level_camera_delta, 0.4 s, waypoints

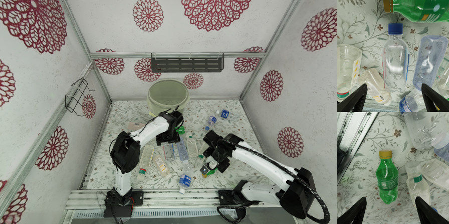R 241 770 273, -3 100 3, -64 -4 77, 82. L -8 776 393, -1 100 -1, 98 1 18, 87. Camera 892, 0 77 64, 100 1 0

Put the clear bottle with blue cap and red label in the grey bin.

R506501493496498497499 L498500498499500500499
